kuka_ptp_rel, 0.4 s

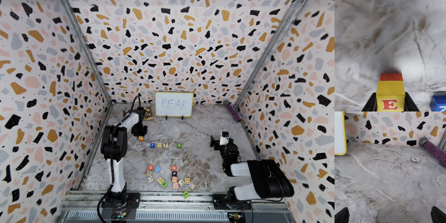R joints 4 86 11 60 4 -3, 356 -296 99, 97 -2 -25, 0 -100 8, 94. L joints -9 118 90 -61 0 -9, 384 244 43, 0 0 -100, 0 -100 0, 28. Camera -106 64 883, 66 -1 -75, 1 -100 2

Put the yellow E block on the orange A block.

L: PTP_REL {A1 0.02, A2 0.33, A3 0.47, A4 -0.46, A5 0.02, A6 0.06}
L: GRIP(17.3)
